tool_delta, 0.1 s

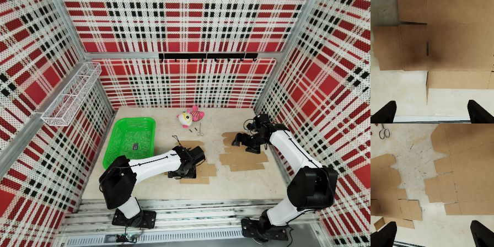R 317 702 450, -33 91 25, 91 37 -16, 87. L -3 771 324, -3 98 18, 100 3 -1, 86. Camera 855, 1 75 66, 100 -2 0

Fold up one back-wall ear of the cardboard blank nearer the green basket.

R500500500500500500501 L547493507496498506501
